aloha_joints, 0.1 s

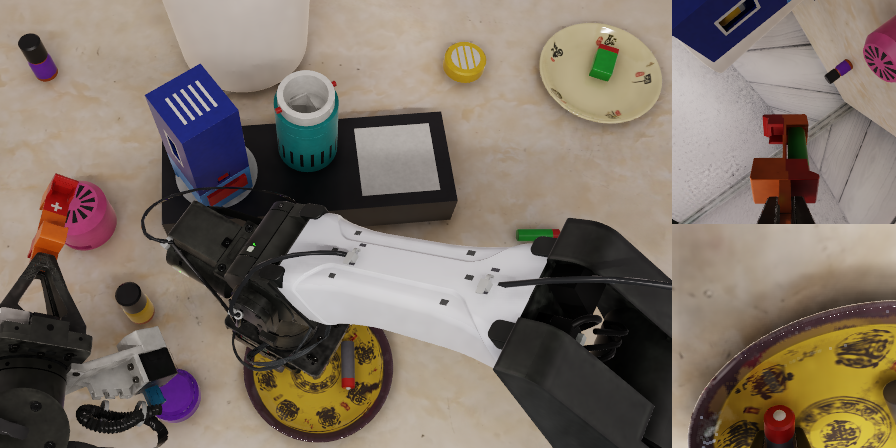R joints 60 120 83 -51 0 90, 196 31 21, 0 3 -100, -50 -87 -2, 13. L joints -63 28 13 -11 -66 102, 212 228 190, 98 9 -17, -19 56 -81, 5. Camera 3 -2 745, 41 -2 -91, -1 -100 2
[-1.091, 0.480, 0.223, -0.185, -1.148, 1.780, 0.05, 1.046, 2.098, 1.441, -0.895, -0.008, 1.563, 0.14]

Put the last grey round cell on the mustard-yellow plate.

[-1.091, 0.480, 0.223, -0.185, -1.148, 1.780, 0.00, 1.048, 2.096, 1.435, -0.914, 0.002, 1.568, 0.07]
